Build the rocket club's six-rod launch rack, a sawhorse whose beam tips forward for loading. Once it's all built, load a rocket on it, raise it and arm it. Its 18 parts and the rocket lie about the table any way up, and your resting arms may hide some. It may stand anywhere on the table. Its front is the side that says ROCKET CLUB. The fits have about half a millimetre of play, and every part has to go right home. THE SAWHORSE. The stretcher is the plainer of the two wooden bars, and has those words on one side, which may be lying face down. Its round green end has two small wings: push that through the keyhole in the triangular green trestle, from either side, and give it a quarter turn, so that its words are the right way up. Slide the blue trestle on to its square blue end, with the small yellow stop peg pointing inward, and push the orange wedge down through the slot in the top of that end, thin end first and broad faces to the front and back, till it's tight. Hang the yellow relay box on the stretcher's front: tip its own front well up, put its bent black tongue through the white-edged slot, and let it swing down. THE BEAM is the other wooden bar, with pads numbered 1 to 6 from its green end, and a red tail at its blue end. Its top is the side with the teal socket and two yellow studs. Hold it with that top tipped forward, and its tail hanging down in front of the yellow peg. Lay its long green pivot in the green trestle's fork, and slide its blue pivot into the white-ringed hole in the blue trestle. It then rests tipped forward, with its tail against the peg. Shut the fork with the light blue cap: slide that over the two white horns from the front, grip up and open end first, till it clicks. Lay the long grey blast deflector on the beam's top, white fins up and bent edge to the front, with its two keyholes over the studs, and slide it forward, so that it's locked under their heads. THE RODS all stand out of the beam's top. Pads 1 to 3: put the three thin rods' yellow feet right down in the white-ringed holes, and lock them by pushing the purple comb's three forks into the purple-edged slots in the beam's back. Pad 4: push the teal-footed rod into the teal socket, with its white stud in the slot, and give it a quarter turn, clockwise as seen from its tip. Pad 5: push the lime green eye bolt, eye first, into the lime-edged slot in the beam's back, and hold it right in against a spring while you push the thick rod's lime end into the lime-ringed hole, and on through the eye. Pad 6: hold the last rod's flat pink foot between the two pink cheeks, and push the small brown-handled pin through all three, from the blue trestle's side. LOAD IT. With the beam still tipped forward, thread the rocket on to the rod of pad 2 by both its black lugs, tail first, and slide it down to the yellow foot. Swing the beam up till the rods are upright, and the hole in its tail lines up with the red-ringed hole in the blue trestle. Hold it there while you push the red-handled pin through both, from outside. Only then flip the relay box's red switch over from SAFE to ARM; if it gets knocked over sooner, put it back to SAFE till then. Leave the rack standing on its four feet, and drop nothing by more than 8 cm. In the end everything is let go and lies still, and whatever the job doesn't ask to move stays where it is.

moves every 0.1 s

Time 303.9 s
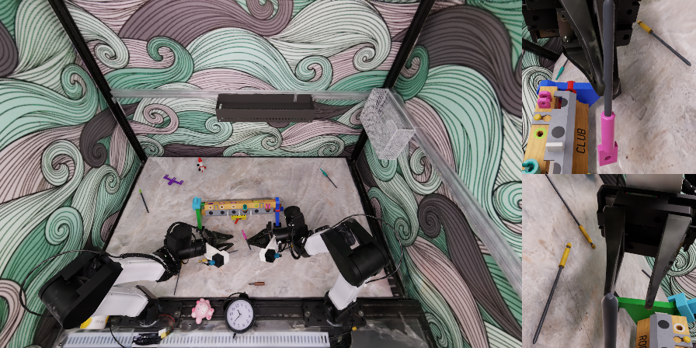C549 R491690338403521491477416549004 L477693339589530534495581441031

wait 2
L510504503501501497500
L518507506502502496500
L517506507503501495500
L520495509505501495500
L521485513508500493500
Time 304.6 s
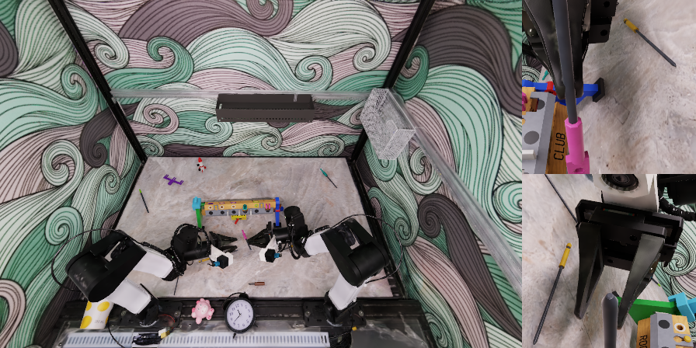C549 R491690338403521491477416550004 L481698340590531532495579439031

L522486513506500495500
L515491510504499496500
L512493509504499497500
L511495508503499497500
L513497508503499498500
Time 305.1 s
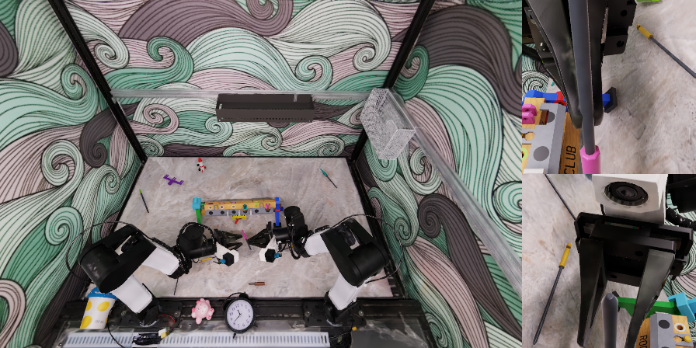C549 R491690338403521491477416550004 L485698342590528533496581441031

L514495508503500498500
L514495508503500498500
L512496508502500498500
L509497506
L507497505
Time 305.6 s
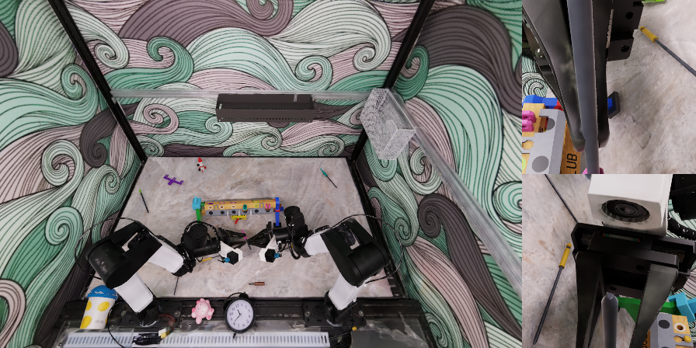C549 R491690338403521491477416550004 L488698343590528533496581441031

L506496504502500498500
L506496504502500498500
L506495503502500498500
L506495503502500498500
L504496503
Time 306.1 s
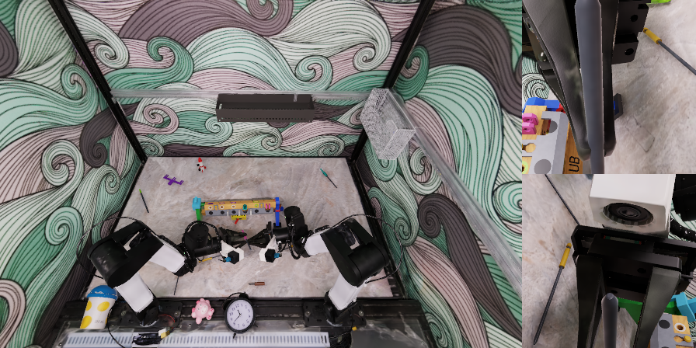C549 R491690338403521491477416550004 L489698344590527534497581442031

L502497502
hold
hold
hold
L500500500500500500469
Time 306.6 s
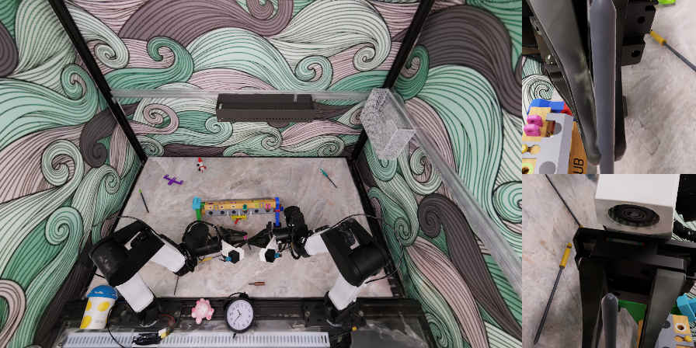C549 R491691338403521491477416550004 L489697344590526534498582443022

L500501500500500500469
L500500500500500500488
L500500500501500500492
L500500500501500500492
L500500501501500500492
hold
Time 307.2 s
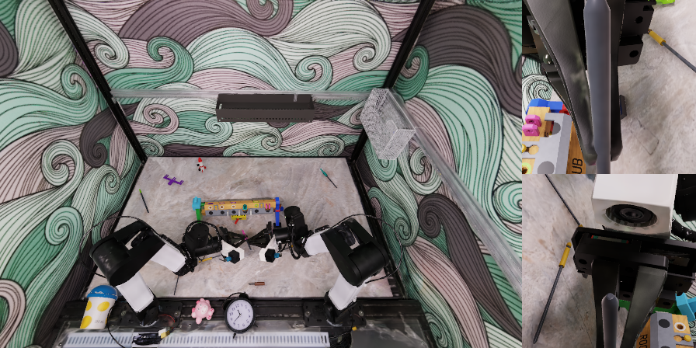C549 R491691339403521491477416550004 L490697344590526534498582442009

hold
hold
hold
R500500500500500500517
R500500500500500500517
R500500500500500500513
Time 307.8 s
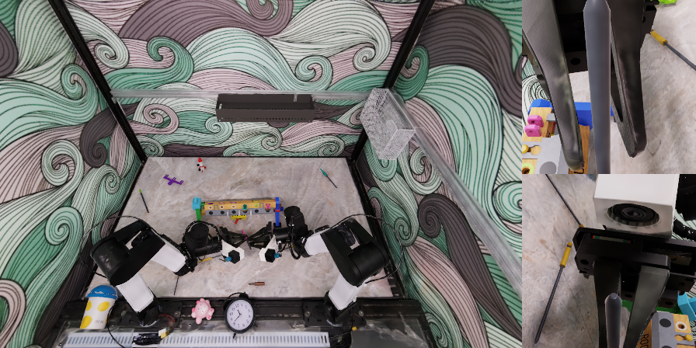C549 R491691339403521491477416550019 L490697344590526534498582443009

hold
hold
hold
R510497501 L495487504501498498492
R521495503 L490474509503496496492
R526492502501500500500 L487464511505495494492
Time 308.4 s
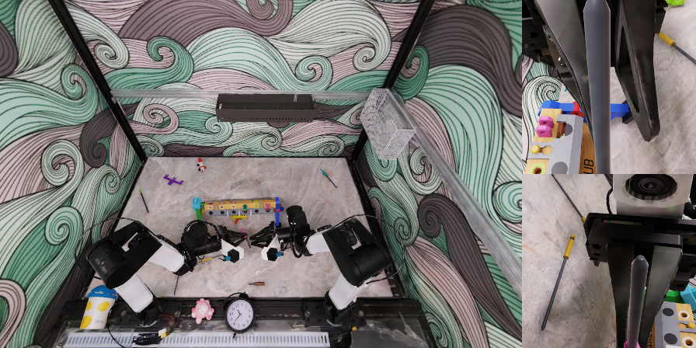C549 R495692340403523494477418552019 L489692345591522536501584446009

R525489496501499500500 L484459514506494493492
R521490490499498500500 L483462513504494493492
R517493488498498499500 L485469511502495495492
R512499483493501496500 L483469514504494493492
R508503478489504493500 L481469517505493491492
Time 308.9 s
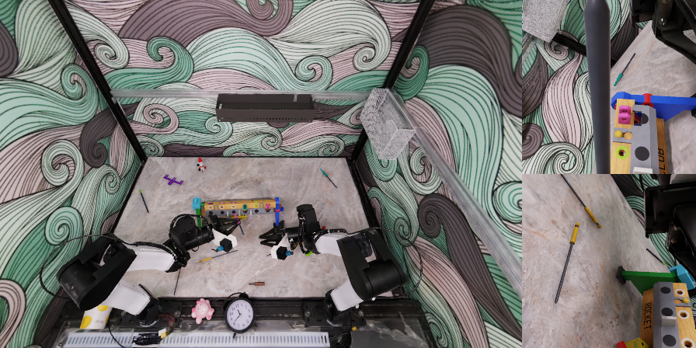C549 R502690339404526497476420556019 L483678352588509546514589456009

R505503481490503494500 L485478513504495492492
R504507482487506492500 L483474514507494490492
R505510482485508490500 L481472517510494487492
R506512478482511488506 L484478513508495489492
R506511479482512487506 L490487506504498493492
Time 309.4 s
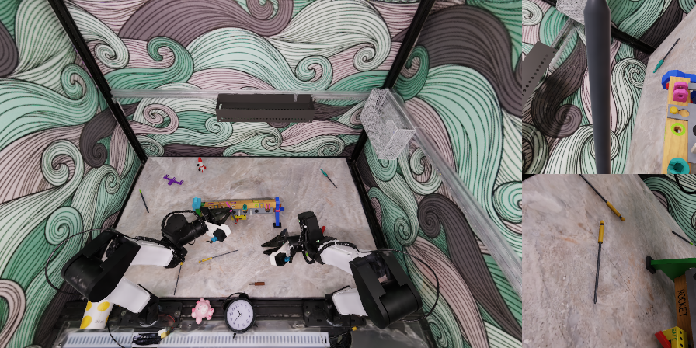C549 R504693332407536500474433569023 L476671360584496555526590466009

R507513480481513487505 L497489498502500495492
R508515480480513486500 L498493496501501497492
R509516480479514486500 L498496497
R509515480479514486500 L498498497
R509516479479514486500 L498499497
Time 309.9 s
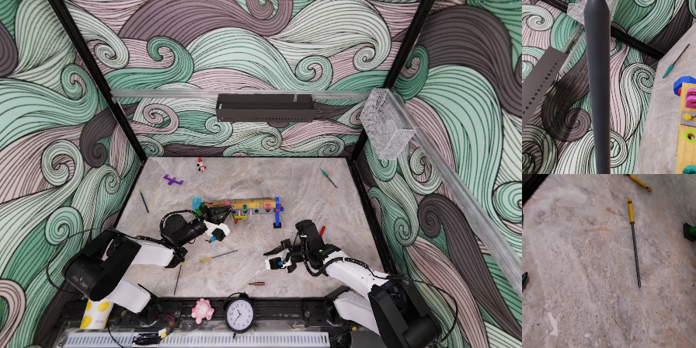C549 R506697325414551504476454585026 L476669359584493554529590468009

R510516479479514485500 L498500498
R510517478479514485505 L498500498
R511516479480515485505
R508511486485511489500
R508510487487511490500
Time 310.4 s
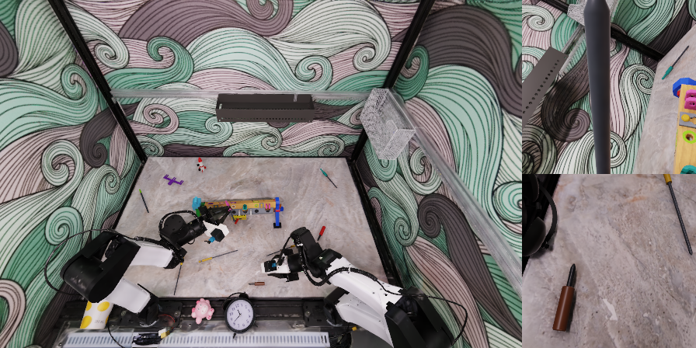C549 R509702318425566502484478596030 L476669359584492554529590467009

R507509488488510491500
R505507488489509492500
R504503492492507495500
R504502494494506496500
R503501494495505496500
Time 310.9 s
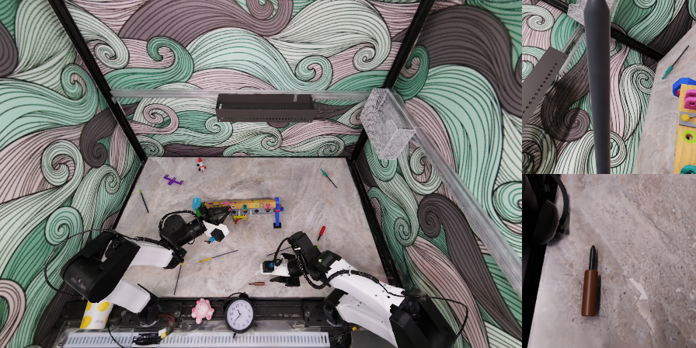C549 R511705314431573500492491599030 L476669359584492554529590467009

R501500492495505496500
R501501492494505496500
R501500493494505496500
R501498497496504498500
R499496499
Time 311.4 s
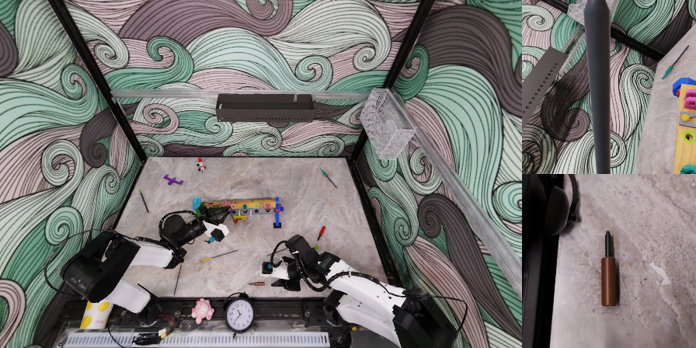C549 R512708311436577498497500600030 L476669359584492554529590467009

R497494501
R497494501
R496493501
R496493501502499502500
R496493502502499502500
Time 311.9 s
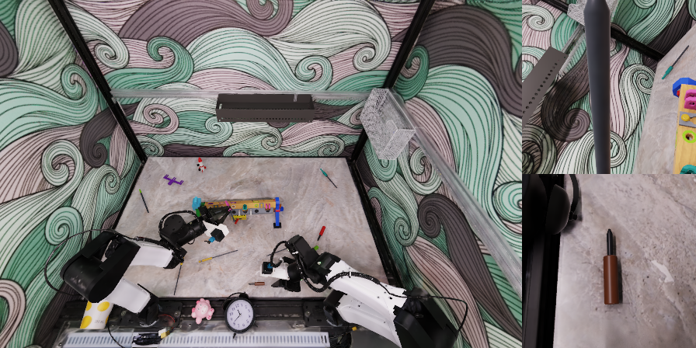C549 R512708311437577498498501600030 L476669359584492554529590467009

R497494502
R497495502
R498497501
R499498501
hold
